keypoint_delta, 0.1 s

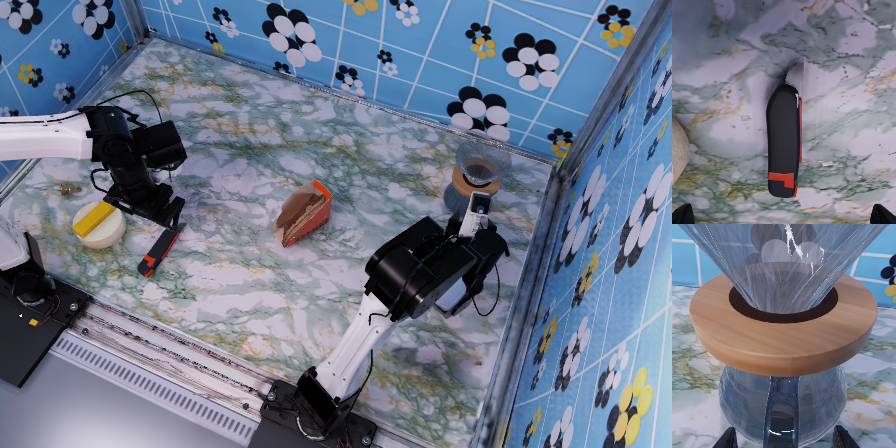R 277 949 614, 21 26 94, 98 -1 -21, 46. L -358 902 583, -1 100 -1, 91 1 -41, 92. Camera 1011, 0 85 53, 100 0 0

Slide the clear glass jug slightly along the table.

R502497506508496499495497501 L500500500504500498496500502
